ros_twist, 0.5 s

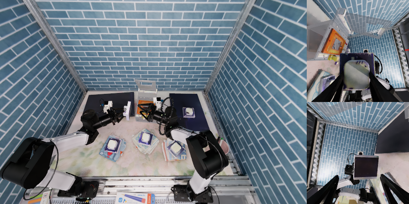R 378 -9 241, 36 93 7, 20 -1 -98, 93. L 375 94 215, 56 -83 -4, -13 -13 98, 51. Camera -30 -91 800, 64 1 -77, 3 -100 1

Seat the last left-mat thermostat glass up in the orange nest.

right_twist: {linear: {x: 0.001, y: 0.030, z: 0.001}, angular: {x: 0.00, y: 0.00, z: 0.00}}
right_gripper: {position: 0.094}
left_twist: {linear: {x: -0.005, y: -0.032, z: 0.006}, angular: {x: -0.12, y: -0.03, z: -0.02}}
left_gripper: {position: 0.010}
